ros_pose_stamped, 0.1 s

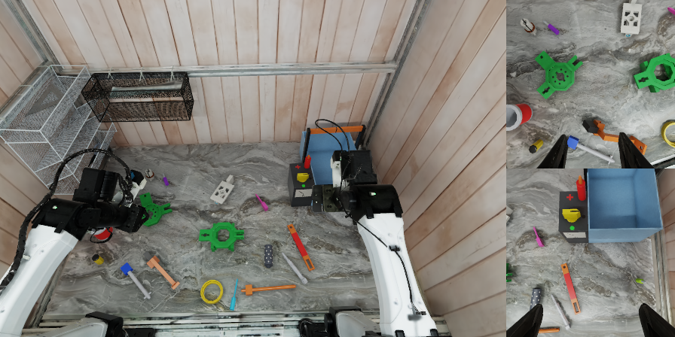R 291 -305 270, 56 0 -83, 0 -100 0, 93. L 279 237 234, 49 -14 -86, -35 -93 -5, 48. Camera -115 -96 903, 63 1 -78, -2 -100 -3
right_pose: {position: {x: 0.2909, y: -0.3053, z: 0.2700}, orientation: {x: -0.956, y: -0.001, z: -0.294, w: 0.001}}
right_gripper: {position: 0.0932}
left_pose: {position: {x: 0.2787, y: 0.2370, z: 0.2341}, orientation: {x: 0.948, y: -0.180, z: 0.261, w: 0.024}}
left_gripper: {position: 0.0480}

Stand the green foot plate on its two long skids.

left_pose: {position: {x: 0.2797, y: 0.1721, z: 0.1816}, orientation: {x: 0.903, y: -0.366, z: 0.219, w: 0.044}}
left_gripper: {position: 0.0472}
